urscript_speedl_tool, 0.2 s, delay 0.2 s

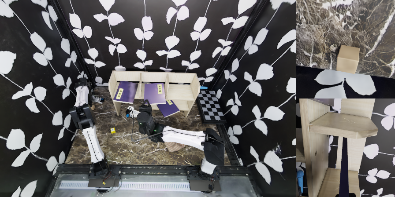R 2 584 442, 5 5 100, -10 -99 5, 9. L -460 797 590, -25 96 15, 0 15 -99, 76. Camera 893, 1 78 63, 100 -2 0

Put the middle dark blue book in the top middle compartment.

speedl(in_tool([-0.002, -0.107, 0.032, 0.05, 0.00, 0.03]), a=5) # right
rq_move(255) # right
speedl(in_tool([0.000, 0.000, 0.000, 0.00, 0.00, 0.00]), a=5) # left
rq_move(44) # left
